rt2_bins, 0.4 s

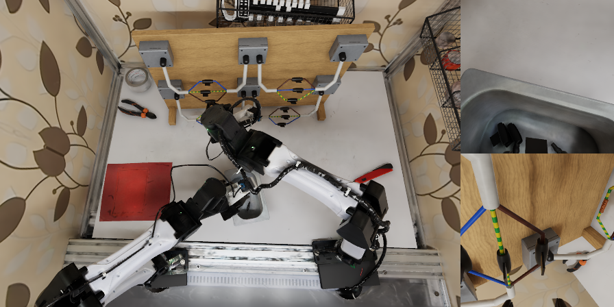R 410 92 257, 81 31 -50, -52 0 -85, 27. L 188 14 126, 29 -72 -64, -92 -38 1, 29. Camera 66 55 886, 32 -1 -95, -6 -100 -1

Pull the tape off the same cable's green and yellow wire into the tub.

0 128 128 128 128 128 128 182 128 128 128 128 127 128 193
